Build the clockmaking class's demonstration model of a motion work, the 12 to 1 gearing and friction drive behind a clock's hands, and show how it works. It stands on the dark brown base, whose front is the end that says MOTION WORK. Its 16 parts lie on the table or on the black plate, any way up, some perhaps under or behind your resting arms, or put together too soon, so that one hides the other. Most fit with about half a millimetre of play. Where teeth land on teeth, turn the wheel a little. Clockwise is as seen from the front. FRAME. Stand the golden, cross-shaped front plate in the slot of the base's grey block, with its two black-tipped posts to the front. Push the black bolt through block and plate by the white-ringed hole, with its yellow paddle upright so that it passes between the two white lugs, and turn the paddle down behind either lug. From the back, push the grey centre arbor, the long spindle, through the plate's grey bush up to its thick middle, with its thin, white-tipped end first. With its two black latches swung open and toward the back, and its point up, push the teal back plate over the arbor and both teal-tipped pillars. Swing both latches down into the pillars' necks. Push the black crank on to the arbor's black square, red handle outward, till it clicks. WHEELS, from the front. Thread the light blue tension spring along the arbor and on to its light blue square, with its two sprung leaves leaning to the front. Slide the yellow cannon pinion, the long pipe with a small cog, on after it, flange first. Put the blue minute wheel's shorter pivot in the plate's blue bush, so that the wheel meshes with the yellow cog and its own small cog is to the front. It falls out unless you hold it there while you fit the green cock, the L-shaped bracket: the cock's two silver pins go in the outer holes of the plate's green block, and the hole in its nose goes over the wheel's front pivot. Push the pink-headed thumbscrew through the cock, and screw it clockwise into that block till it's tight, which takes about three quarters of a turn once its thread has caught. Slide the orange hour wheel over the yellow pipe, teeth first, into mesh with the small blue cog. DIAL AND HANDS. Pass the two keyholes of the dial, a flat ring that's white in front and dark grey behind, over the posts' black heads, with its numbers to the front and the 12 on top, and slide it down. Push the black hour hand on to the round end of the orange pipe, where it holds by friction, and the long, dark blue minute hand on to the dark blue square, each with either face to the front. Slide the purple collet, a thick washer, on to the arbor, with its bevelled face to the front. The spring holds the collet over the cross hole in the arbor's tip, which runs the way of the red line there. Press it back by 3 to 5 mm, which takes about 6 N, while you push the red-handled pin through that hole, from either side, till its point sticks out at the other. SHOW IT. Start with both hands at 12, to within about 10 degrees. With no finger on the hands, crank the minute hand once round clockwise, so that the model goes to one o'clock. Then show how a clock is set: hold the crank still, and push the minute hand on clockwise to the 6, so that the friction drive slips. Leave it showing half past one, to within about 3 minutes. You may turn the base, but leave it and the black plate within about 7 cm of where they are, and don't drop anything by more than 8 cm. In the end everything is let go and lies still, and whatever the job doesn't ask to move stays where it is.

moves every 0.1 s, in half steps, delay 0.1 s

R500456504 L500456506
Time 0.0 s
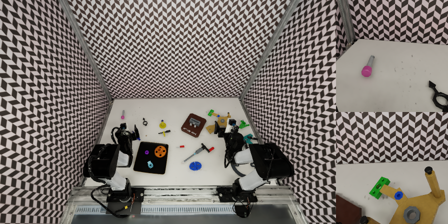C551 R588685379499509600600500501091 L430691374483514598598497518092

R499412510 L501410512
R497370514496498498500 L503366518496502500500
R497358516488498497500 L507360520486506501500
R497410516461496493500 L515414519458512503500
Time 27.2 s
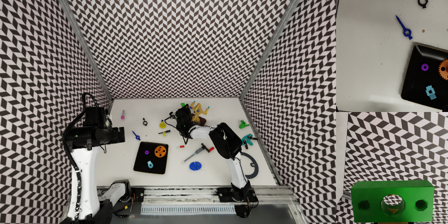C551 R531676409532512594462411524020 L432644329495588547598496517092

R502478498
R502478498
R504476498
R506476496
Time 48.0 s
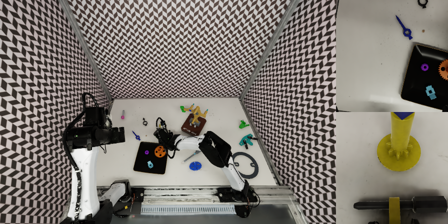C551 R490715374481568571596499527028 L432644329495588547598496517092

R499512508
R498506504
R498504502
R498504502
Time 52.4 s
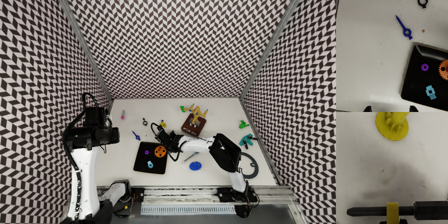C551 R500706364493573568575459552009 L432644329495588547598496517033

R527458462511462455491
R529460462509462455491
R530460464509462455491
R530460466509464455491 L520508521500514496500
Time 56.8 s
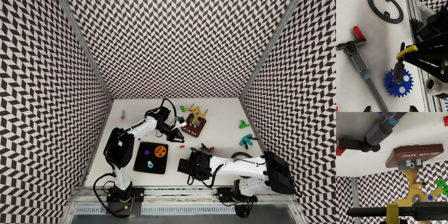C551 R541686332521559578405492531010 L519681342582545465495445417033

R522488492502484472491 L526508476495512482500
R522488492502484474491 L527506478495510486500
R522488492500484476491 L523508478491508489500
R520488493500486478491 L521510478489508491500
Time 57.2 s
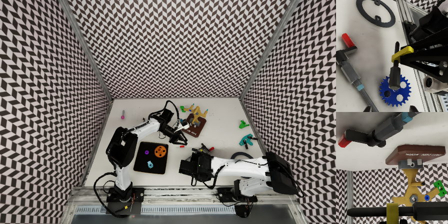C551 R543685331521557579403501526010 L524683339583540461486447417033

R520488495503486480491 L517512481489506493500
R518490495503488480491 L517512481489506493500
R518490495503488480491 L517510481489506493500
R514490495503490482491 L513508483489506493500
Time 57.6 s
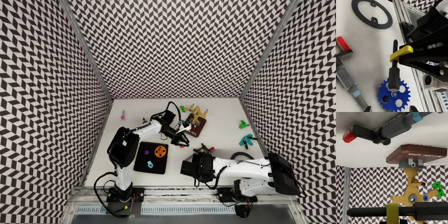C551 R544685331522556580403506523010 L526684338583538460484446417033

R512490495503490486491 L507506487490504495500
R512490495501492488491 L503506488490504497500
R512492497501492488491 L501506488490504497500
R510492497501494490491 L501506488490504497500
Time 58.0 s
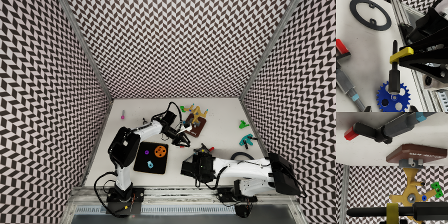C551 R545684330522556580403508521010 L527684338583537459483447417033

R510494497501494492491 L501506488490504497500
R506496498502496494491 L501506490492504497500
R504498500 L499502492494502498500
L500500494
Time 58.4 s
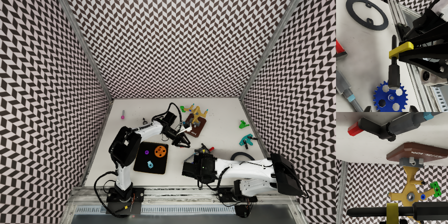C551 R546684330522555581402511519010 L527685337583535457482444419033

hold
hold
hold
hold
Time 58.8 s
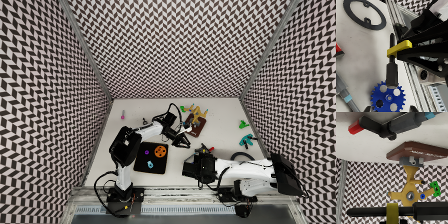C551 R546684330522554581402512518010 L527685336583534456481443420033

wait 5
L510500499504500500500
L520502499506498498500
L526504494506498498500
L526506494506498498500
L526502498508498497500
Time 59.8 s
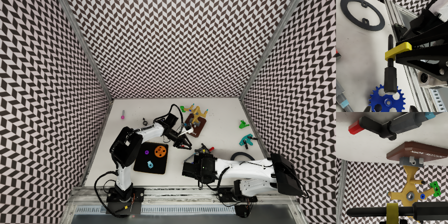C551 R546684330522554581402512518010 L530686334583533455479443421033

L526502502510496499500
L526504500510496499500
L524506500508496499500
L520504503508496499500
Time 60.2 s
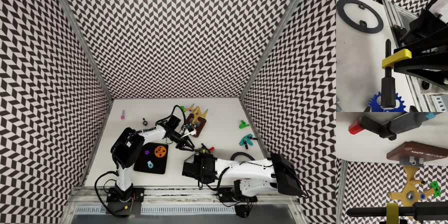C551 R546684330522554581402512518010 L533687332583532455478444420033

L516504505508496499500
L514506503508496501500
L514510499506498502500
L512508501506498502500
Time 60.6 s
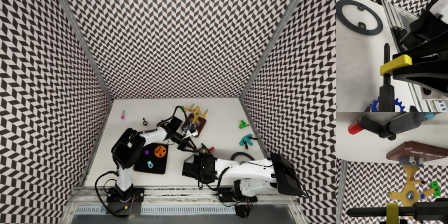C551 R546684330522554581402512518010 L536687331583532455478445419033

L508508505506496502500
L505508510504496502500
L503508510504496504500
L503506510504496502500
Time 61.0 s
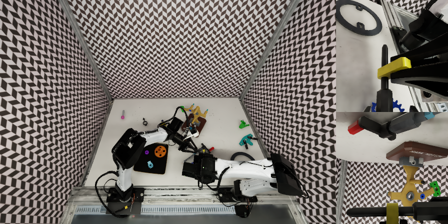C551 R546684330522554581402512518010 L537688330583532455477445419033

L503506510504496502500
L503504508
L502504506
L500504504
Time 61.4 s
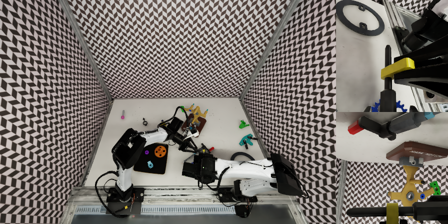C551 R546684330522554581402512518010 L537688331584534456479447418033

hold
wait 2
L500504500
L500506500
L500506500
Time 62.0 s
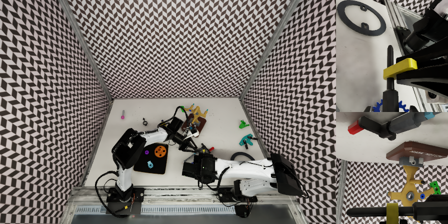C551 R546684330522554581402512518010 L537688331584534457479447418033

L500506500
L498506498
L498506498
L500504498
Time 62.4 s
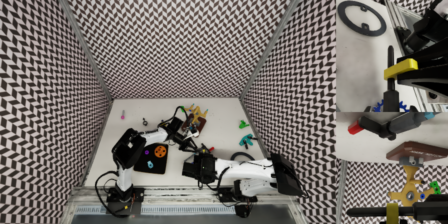C551 R546684330522554581402512518010 L537688331584534457479447418033

hold
hold
hold
hold
L500500500500500500467
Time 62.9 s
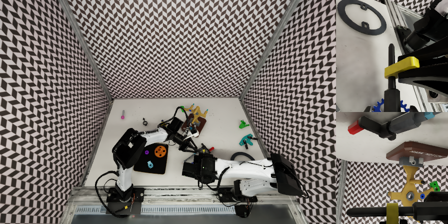C551 R546684330522554581402512518010 L537689331584534457479447418033

L500500500500500500467
L500498500500500500487
L500500500500500500486
L500500500502500500486
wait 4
R500500498500500500514
R500500498500500500512
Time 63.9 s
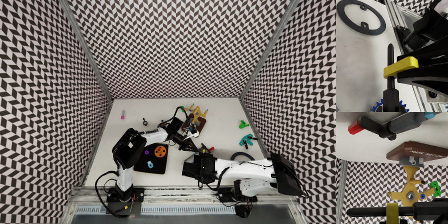C551 R546684330522554581402512518011 L537689331584534457479447418014

R500500500500500500510
hold
L500496498
L500496498
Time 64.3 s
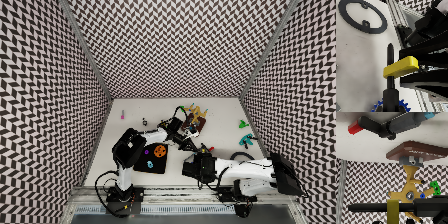C551 R546684330522554581402512518021 L537689331584535457480447418014

L500496498
L500496498
L500496498
L500496498
L500496498
L500496498
L500496498
L500496498
L500496498
L500496500
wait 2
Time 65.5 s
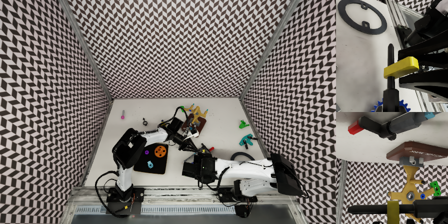C551 R546684330522554581402512518021 L537689331584534457479447418014

hold
hold
R507488481500504498500
R515476463500508496500
R496464446498506500500
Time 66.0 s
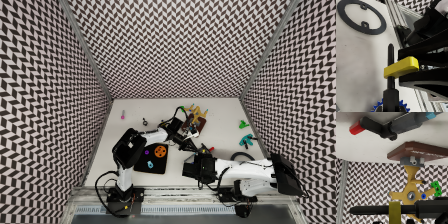C551 R546683328522554581403512519021 L537689331584534457479447418014

R478458439498504506500
R491478461493516517500 L499512518499486508490
R513502483488528525500 L497528536499472514490
R530522504484540529500 L494538553499458518490
